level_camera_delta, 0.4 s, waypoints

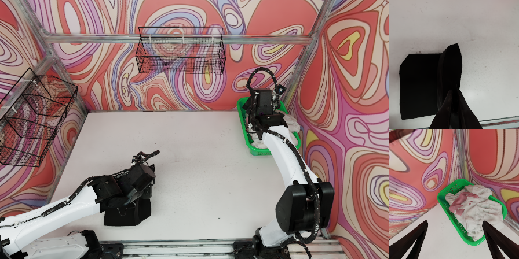R 283 579 588, 39 49 78, 79 25 -56, 92. L -187 742 333, 8 84 54, 100 -9 -1, 9. Camera 886, 1 77 64, 100 -1 0

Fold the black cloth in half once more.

R500500500 L500497502501500500491
